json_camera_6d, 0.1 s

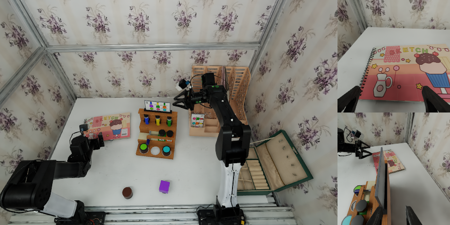R 35 -55 862, -90 12 42, 19 -76 63, 30. L -413 121 921, -20 -47 86, 98 -11 17, 89. Camera 873, 0 -65 -76
{"right": {"position": [0.035, -0.055, 0.862], "rotation": [-0.394, -0.643, -0.656, 0.189, -0.755, 0.627], "gripper": 0.030}, "left": {"position": [-0.413, 0.121, 0.921], "rotation": [-0.013, -0.874, -0.486, 0.980, -0.107, 0.165], "gripper": 0.089}}

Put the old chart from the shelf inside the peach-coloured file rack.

{"right": {"position": [0.029, -0.045, 0.855], "rotation": [-0.381, -0.655, -0.652, 0.134, -0.737, 0.662], "gripper": 0.030}, "left": {"position": [-0.413, 0.121, 0.921], "rotation": [-0.013, -0.874, -0.486, 0.980, -0.107, 0.165], "gripper": 0.089}}
